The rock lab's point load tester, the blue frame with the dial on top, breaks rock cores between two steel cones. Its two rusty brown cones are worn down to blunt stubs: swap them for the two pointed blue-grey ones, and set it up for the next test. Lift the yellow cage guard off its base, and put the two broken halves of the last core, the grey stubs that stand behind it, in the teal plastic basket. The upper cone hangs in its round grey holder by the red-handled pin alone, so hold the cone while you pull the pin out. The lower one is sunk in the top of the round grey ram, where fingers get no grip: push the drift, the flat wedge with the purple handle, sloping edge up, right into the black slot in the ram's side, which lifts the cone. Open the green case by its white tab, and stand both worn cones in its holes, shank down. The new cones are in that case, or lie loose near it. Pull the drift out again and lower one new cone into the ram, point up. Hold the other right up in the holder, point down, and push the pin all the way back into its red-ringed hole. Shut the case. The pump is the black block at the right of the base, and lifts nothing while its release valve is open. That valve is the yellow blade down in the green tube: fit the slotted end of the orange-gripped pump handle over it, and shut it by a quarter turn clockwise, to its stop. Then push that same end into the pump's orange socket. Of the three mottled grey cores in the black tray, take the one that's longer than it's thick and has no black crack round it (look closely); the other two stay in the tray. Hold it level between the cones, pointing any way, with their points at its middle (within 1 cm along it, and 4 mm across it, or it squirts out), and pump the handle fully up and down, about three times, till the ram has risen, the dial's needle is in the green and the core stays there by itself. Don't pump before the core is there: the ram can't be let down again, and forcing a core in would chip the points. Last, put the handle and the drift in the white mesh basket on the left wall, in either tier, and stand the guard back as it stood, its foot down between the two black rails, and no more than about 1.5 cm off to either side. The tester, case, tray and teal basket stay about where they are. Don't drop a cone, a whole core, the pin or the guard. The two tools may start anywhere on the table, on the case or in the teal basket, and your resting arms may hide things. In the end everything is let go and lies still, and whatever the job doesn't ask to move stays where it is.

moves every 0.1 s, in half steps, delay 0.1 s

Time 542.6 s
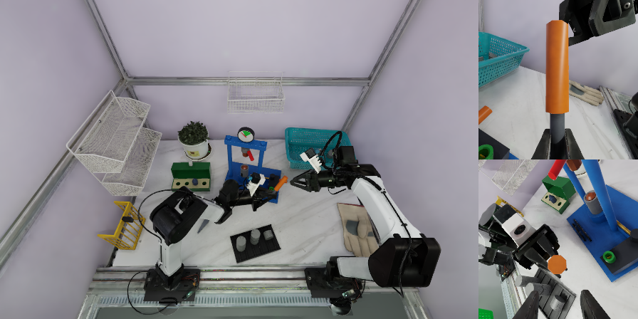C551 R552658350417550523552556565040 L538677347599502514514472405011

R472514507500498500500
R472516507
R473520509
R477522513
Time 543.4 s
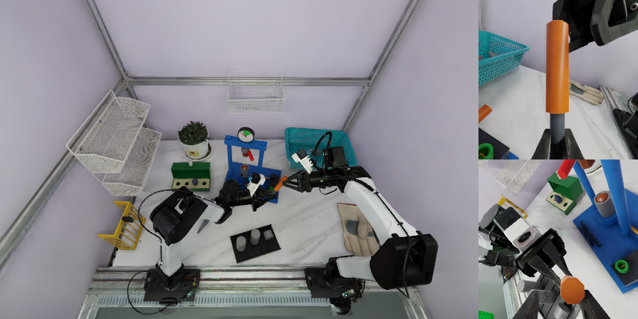C551 R545660351415549520548556567040 L538678347599503514515471405011

R487522513499504494500
R486524512499504494500
R486524512499504494500
R490522513499504494500
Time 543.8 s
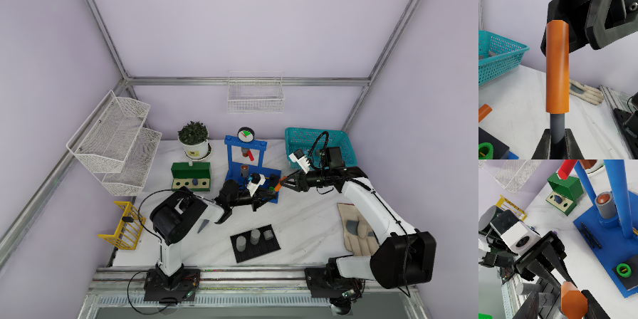C551 R543661351415549520548556567040 L538678347599503514515471405011

R494518511501504496500
R499516512501506496500
R501514508501504496500
R500514507501504496500
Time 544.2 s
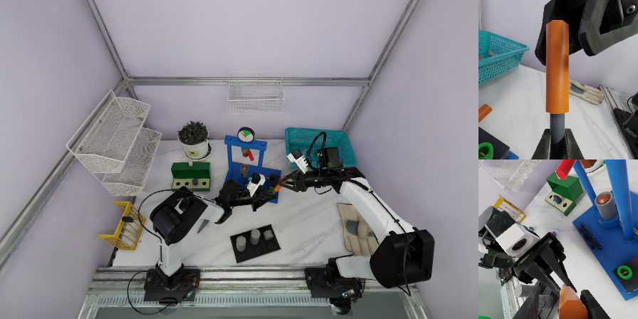C551 R542662352415549520549556567040 L538678347599503514515472405011

R501514506
R501512506
R502508504
R500502503
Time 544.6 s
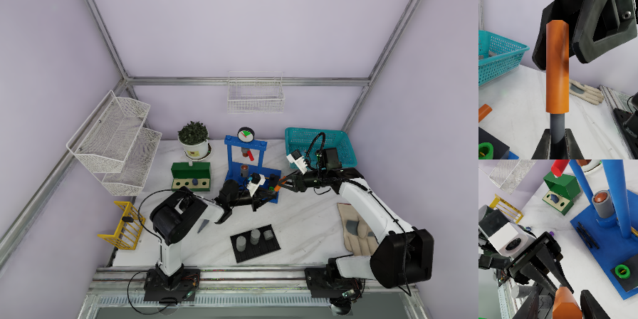C551 R542663352416551521550555566040 L538678347599503514515472405011

hold
hold
hold
hold
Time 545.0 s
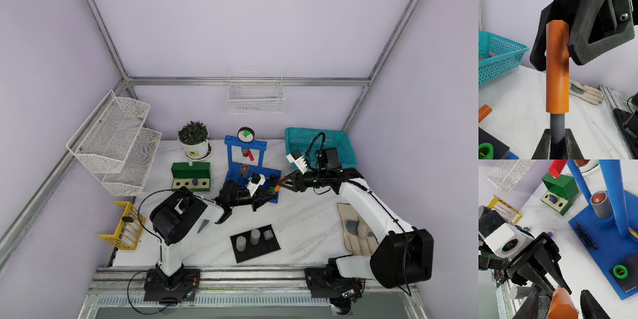C551 R542663353417551522551555566040 L538678347599503514515472405011

R500500500499500502461
R500500500499500502461
R500500500500500500483
R500500497499500502484
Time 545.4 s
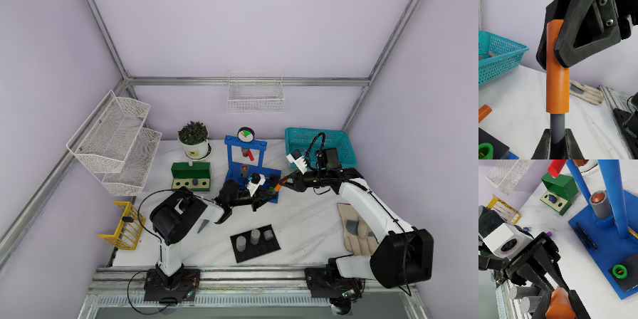C551 R542664353417551522551555566018 L538678347599503514514472405011

R498500499499500502484
R500498500
R500498500
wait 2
R500498500509490492490 L502498501501500498525
R499500502519482485490 L502498501501500498525
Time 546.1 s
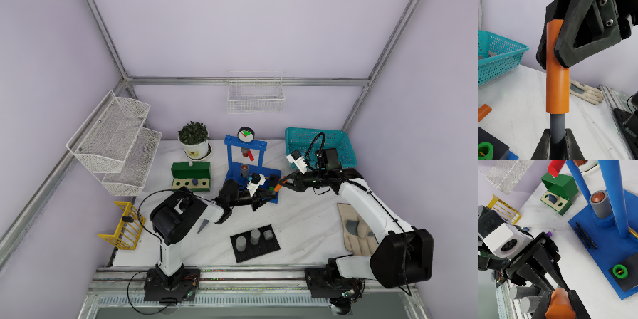C551 R542664353417551522551555566018 L538678347599503514515472405013

R498498506526476479490 L478480496504500495521
R498494509531474476490 L455462493508500493500
R501492508529478479490 L447456490509500492500
R500496513531476476490 L439468491509502494500
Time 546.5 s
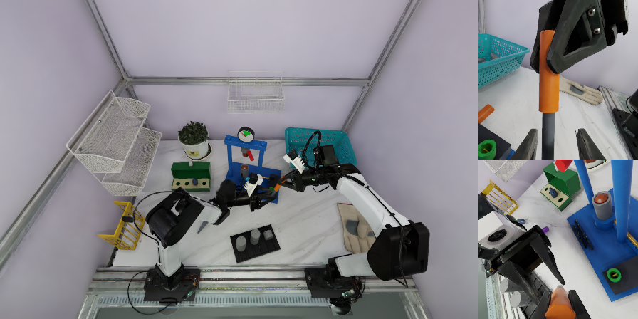C551 R541665354418555519548547574018 L536676346599502515515472405035

R498498519532474472490 L434492487
R495498529533472470490 L423524489507496510500
R496498532535470471490 L419536494515488517500
R501500526528476476490 L441530495515490517500
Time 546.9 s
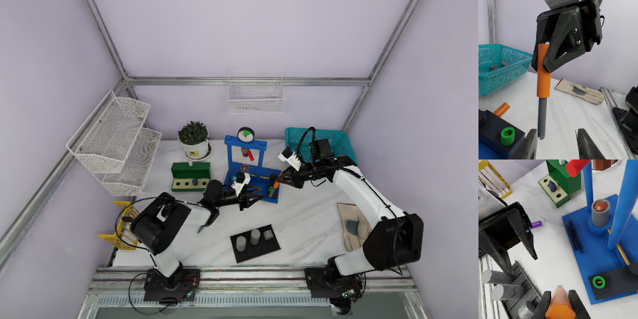C551 R540664358423562517542529586018 L523672346598499519519478404035

R501504526527476475490 L446542504517488521500
R498504529527478475490 L449554511516486522500
R497502528524480478490 L453558509513486523500
R499510524524480478490 L460554510513484523500
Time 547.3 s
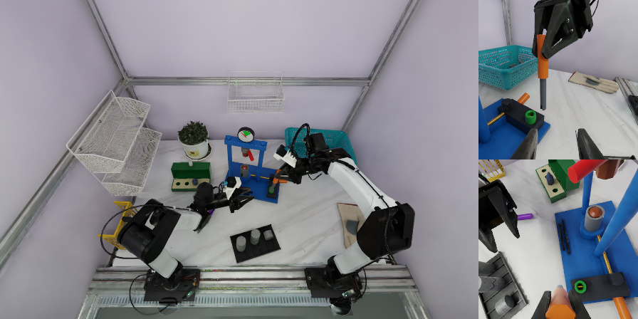C551 R539665362428567516534514593018 L514675346596504527527490404035

R500516523524480478490 L464544510514484521500
R500518523524480478490 L466540512514482521500
R501510516518484483490 L473536512508486516500
R501506511514490488490 L486538509500490513500
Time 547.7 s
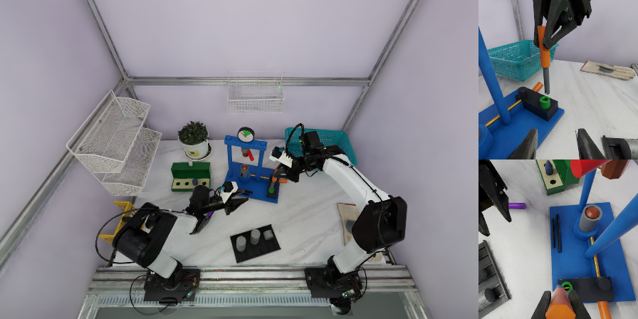C551 R538668365432571516526503596018 L509679347593509534534502406035

R504504508510494493490 L490540507494494511500
R504506505506496495490 L494542505490496510500
R502510504506498495490 L495548504486498509500
R502514504505498496490 L496552502484498508500
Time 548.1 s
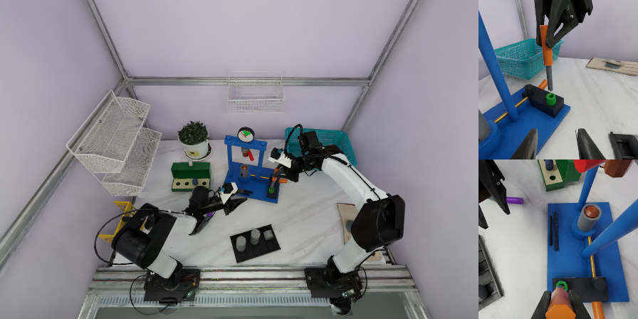C551 R538669366433572517524500597018 L508680348592510537537505407035

R502518501 L496556502483498509500
R502512501 L494548501486498509500
R500506503 L494538501488500506500
R500500503505498496490 L496534499488500506500
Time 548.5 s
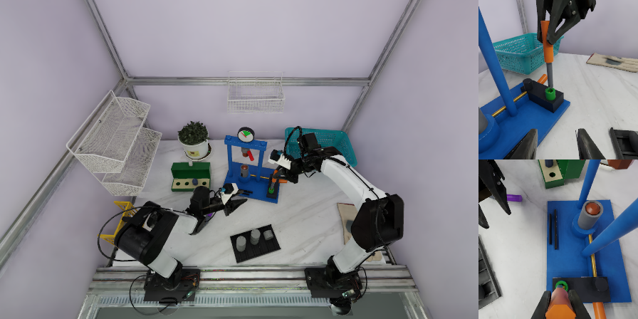C551 R538672366433573517524500597018 L508683348592513537537503407035

L496534499488498506500
L494532501488498506500
L494532501489498504500
L496530499491500506500
